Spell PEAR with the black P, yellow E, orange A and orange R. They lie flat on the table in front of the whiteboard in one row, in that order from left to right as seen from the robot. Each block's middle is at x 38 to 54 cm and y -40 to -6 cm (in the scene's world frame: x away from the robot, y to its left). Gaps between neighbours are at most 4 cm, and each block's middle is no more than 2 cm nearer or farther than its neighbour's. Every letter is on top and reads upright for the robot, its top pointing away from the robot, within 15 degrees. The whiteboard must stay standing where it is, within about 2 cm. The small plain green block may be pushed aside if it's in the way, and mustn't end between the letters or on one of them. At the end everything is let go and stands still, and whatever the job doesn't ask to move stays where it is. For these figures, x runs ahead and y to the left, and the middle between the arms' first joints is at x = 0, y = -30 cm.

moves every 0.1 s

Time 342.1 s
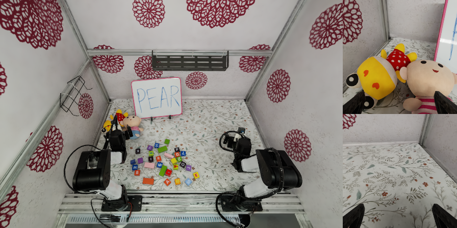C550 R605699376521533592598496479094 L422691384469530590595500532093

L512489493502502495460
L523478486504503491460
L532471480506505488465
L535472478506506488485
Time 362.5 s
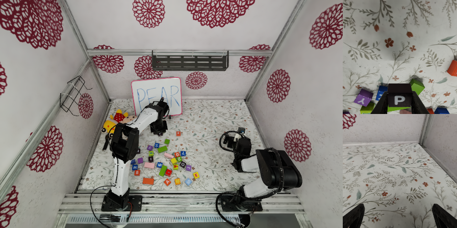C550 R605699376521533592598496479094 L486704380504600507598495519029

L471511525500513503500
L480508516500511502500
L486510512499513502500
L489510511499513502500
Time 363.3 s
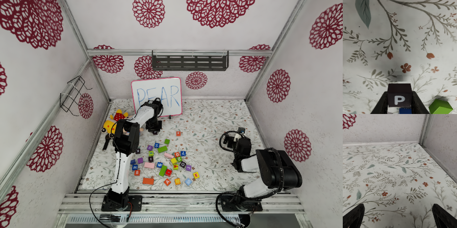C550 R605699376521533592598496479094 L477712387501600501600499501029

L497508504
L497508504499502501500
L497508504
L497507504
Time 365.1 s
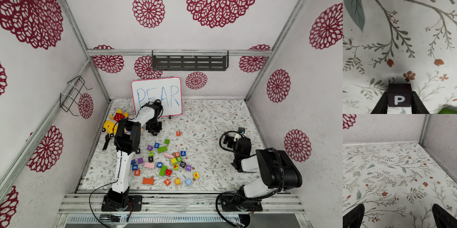C550 R605699376521533592598496479094 L476716387500600498600500499029

hold
L500499500499500500519
L500499500499500500518
L500499501500500500512
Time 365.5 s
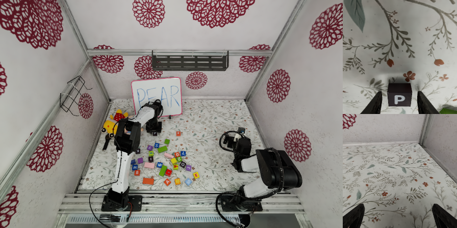C550 R605699376521533592598496479094 L476716387500600498600500499046

L501499502
L501499502
L501499502
L501490502502500499500
L501480501504500498500
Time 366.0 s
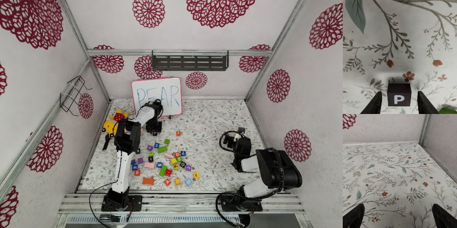C550 R605699376521533592598496479094 L476716388500600499600500499046

L500472501506500498500
L500463501508500497500
L509457491509497497500
L518458480508495498500
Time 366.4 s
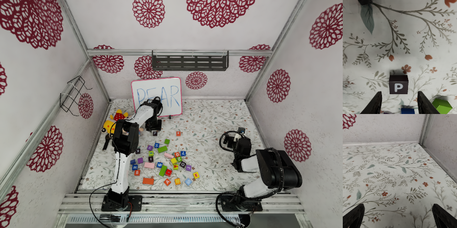C550 R605699376521533592598496479094 L477709388502600504600498500046

L518469478505495499500
L526478473504496499500
L527484469502496500500
L527485464502496500500
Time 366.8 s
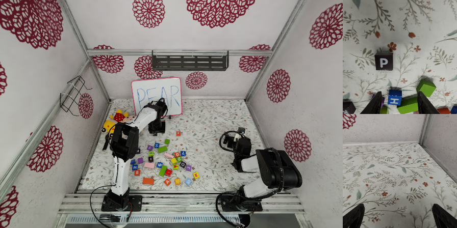C550 R605699376521533592598496479094 L484705379501600505600499502046

L530483465503497500500
L530483465503497499500
L530485466503496499500
L519488476503496499500
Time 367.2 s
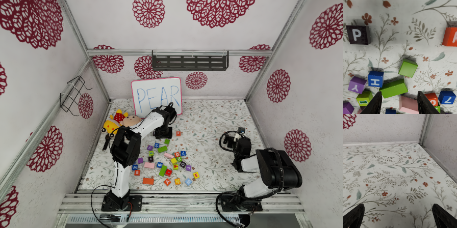C550 R605699376521533592598496479094 L494703368500600505600499501046

L519490476503496499500
L521490473503497499500
L526490468504498499500
L521490475504498499500
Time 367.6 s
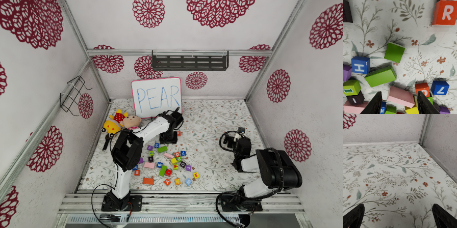C550 R605699376521533592598496479094 L502703360499600505600501501046

L522490475504498499500
L522492475504497499500
L523493471504497499500
L527493466504498498500
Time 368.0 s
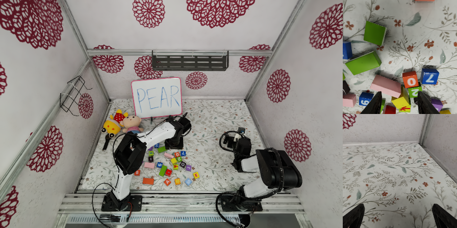C550 R605699376521533592598496479094 L509703351498600506600502500046

L529493466504497498500
L524492472504496498500
L524494472504495498500
L525495471504494498500
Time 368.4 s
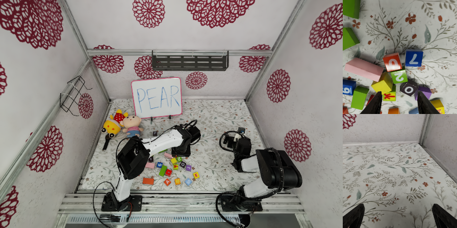C550 R605699376521533592598496479094 L518703341498600508600502500046

L520496477504494498500
L523498475504493497500
L524500475504492497500
L526502473504490497500
